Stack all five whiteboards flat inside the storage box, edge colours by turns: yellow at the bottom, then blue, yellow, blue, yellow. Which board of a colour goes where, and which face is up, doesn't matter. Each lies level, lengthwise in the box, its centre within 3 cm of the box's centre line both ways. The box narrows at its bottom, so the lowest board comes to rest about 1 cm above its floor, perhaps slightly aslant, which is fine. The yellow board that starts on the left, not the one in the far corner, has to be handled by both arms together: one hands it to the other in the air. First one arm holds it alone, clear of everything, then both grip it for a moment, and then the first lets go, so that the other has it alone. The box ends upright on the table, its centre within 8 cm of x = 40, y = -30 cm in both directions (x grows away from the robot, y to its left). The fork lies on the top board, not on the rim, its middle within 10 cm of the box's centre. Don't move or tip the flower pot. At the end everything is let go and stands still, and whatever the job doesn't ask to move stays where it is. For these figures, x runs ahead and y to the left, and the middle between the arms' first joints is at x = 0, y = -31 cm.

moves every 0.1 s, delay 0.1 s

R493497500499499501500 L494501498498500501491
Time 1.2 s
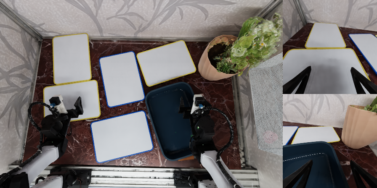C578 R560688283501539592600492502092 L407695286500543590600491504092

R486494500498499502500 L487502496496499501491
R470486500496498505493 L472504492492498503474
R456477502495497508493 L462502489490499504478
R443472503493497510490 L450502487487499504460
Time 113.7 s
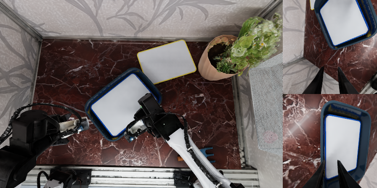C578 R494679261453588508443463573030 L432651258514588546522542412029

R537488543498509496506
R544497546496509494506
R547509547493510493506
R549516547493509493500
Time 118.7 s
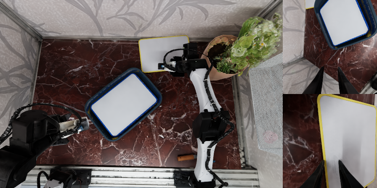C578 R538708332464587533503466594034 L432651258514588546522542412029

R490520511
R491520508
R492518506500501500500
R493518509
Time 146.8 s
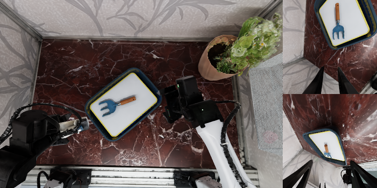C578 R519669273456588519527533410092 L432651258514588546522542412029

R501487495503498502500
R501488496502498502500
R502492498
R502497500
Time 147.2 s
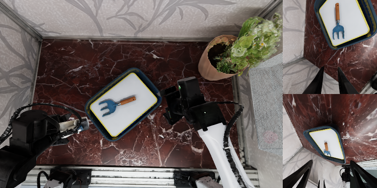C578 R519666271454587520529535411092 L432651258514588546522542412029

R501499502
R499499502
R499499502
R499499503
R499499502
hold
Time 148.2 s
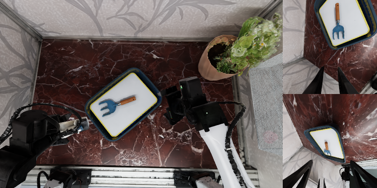C578 R519665271454586520529536411092 L432651258514588546522542412029

hold
hold
hold
hold
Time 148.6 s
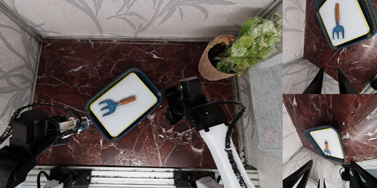C578 R519665271454586520529536411092 L432651258514588546522542412029

hold
hold
hold
hold
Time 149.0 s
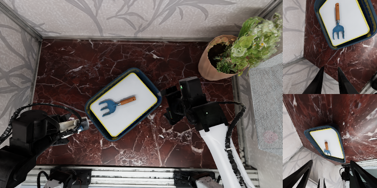C578 R519666271454586520529536411092 L432651258514588546522542412029

done
